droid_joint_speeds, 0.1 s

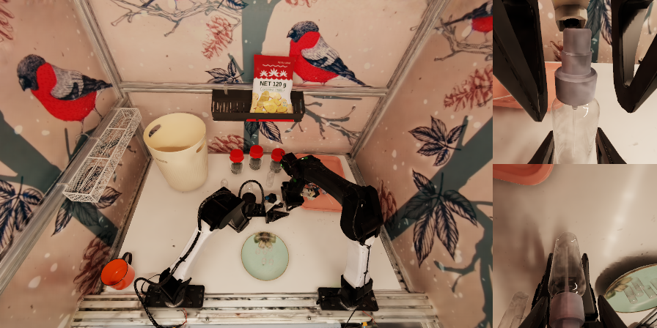R joints 27 115 96 -70 -8 108, 332 -112 109, -6 12 -99, -99 -16 4, 47. L joints -37 143 64 77 48 3, 337 -113 50, 7 -100 -5, -100 -7 -1, 35. Camera -153 78 916, 66 -1 -75, 1 -100 3

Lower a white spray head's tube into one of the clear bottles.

[0.01, -0.01, -0.03, 0.02, 0.02, -2.05, 0.52, 0.02, 0.00, 0.00, 0.00, 0.02, 0.00, 0.86]
